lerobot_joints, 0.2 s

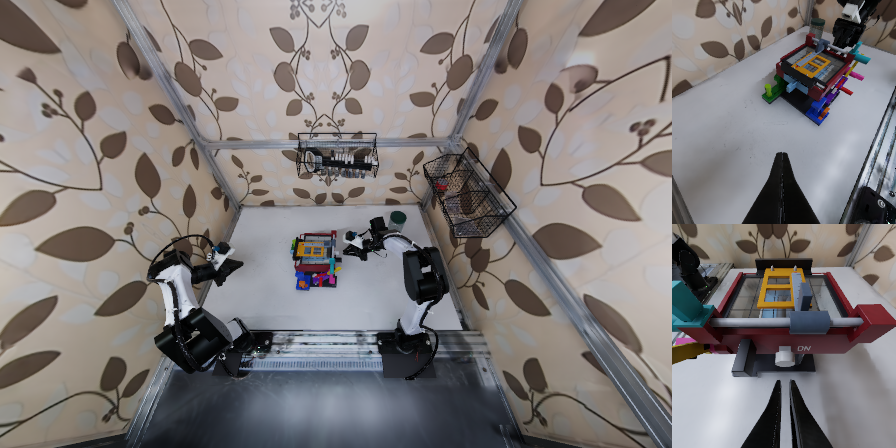R joints 12 103 65 -30 -57 -63, 334 -89 126, 3 87 -50, 100 -4 -1, 8. L joints 40 67 60 -81 56 87, 223 316 225, 56 -61 -56, -74 -68 0, 0. Camera -140 -64 896, 64 2 -77, 1 -100 -2
{"right_j1.pos": 11.9, "right_j2.pos": 102.8, "right_j3.pos": 65.2, "right_j4.pos": -29.9, "right_j5.pos": -56.8, "right_j6.pos": -62.9, "right_grip.pos": 9, "left_j1.pos": 40.4, "left_j2.pos": 66.8, "left_j3.pos": 59.9, "left_j4.pos": -81.3, "left_j5.pos": 55.8, "left_j6.pos": 87.4, "left_grip.pos": 0}

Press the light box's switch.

{"right_j1.pos": 14.1, "right_j2.pos": 102.8, "right_j3.pos": 64.8, "right_j4.pos": -26.5, "right_j5.pos": -55.9, "right_j6.pos": -59.4, "right_grip.pos": 0, "left_j1.pos": 40.4, "left_j2.pos": 66.8, "left_j3.pos": 59.9, "left_j4.pos": -81.3, "left_j5.pos": 55.8, "left_j6.pos": 87.4, "left_grip.pos": 0}
